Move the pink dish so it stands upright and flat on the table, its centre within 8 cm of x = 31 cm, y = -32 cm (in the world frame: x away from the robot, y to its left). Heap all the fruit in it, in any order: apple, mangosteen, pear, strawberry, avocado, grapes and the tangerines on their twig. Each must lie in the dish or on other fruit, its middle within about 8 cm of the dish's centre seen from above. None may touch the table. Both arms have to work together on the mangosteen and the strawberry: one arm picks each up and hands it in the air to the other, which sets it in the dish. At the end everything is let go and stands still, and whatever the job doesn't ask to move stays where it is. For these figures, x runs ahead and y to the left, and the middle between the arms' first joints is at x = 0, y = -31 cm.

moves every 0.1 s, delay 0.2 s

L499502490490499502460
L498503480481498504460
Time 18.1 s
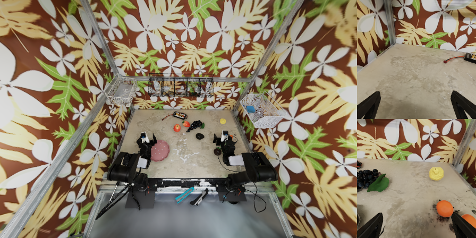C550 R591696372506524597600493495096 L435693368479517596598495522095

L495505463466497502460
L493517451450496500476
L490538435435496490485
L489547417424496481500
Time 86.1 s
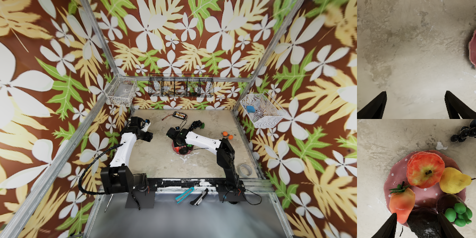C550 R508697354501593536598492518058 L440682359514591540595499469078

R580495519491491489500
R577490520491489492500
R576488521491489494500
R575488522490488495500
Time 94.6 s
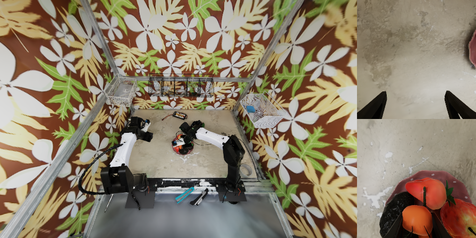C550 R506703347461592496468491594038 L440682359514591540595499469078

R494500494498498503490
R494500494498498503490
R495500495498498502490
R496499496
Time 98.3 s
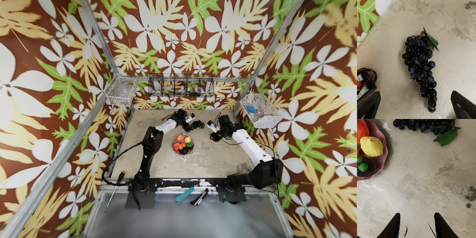C550 R568682357480592533581498558049 L528698402562569537539513409095

R503500501 L507502502501503499500
L507502502501503499500
L506502502
L505502501
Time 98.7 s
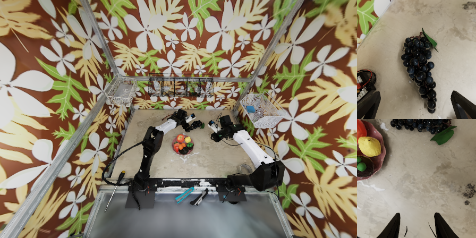C550 R570682357481592534583497556049 L528698402563569536537514408095

L503500501
L502499501
L501498501
hold
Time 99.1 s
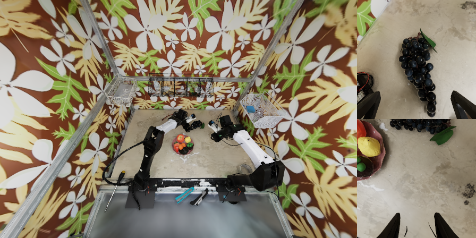C550 R570682357480592534583497556049 L530699402564569535536513408095

hold
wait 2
L506506503497497498500
L513511507495495497500
L523521512493493496500
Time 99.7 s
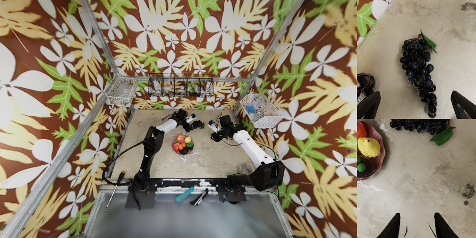C550 R570682357480592534583497556049 L530699402564568535536514408095

L529529514491492496500
L528531515492493497500
L525530515494493498500
L518525514496494500500
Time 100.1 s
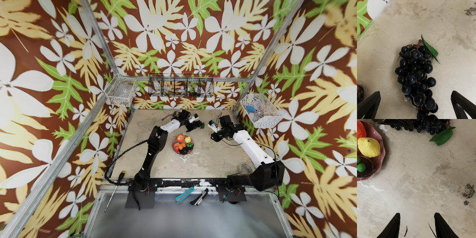C550 R570682357480592534583497556049 L538705406566567534539508408095

L513521513498495501500
L508516510498495501500
L504514507497495502500
L500512504497496502500
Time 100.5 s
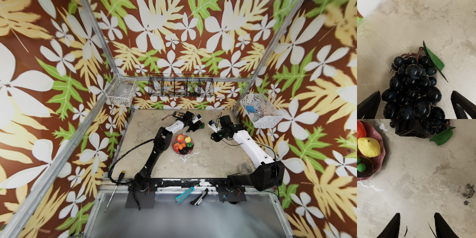C550 R570682357480592534583497556049 L547712410567566534540506409095

L497509503497496502500
L495508501497496503500
L495507501497496502500
L495507501497496502500
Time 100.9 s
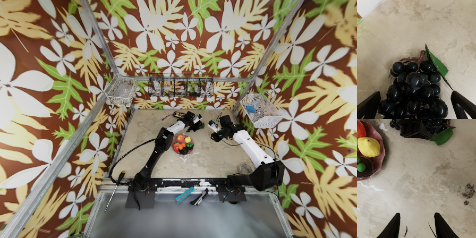C550 R570682357480592534583497556049 L548714411567566534541506409095

L494508500497496502500
L495508500498497502500
L496507500498498502500
L497506499
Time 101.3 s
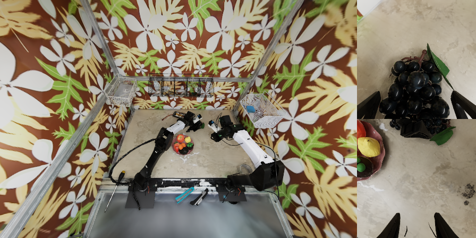C550 R570682357480592534583497556049 L548714411566566535542505410095

L498505499
L499502499
hold
hold
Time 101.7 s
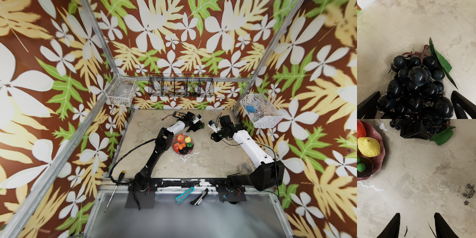C550 R570682357481592534583497556049 L547716411564568534544504410095

L500498500
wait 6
L500498500501500500460
L500497501501500500460
L501497501501500499460
L501497500501500500460
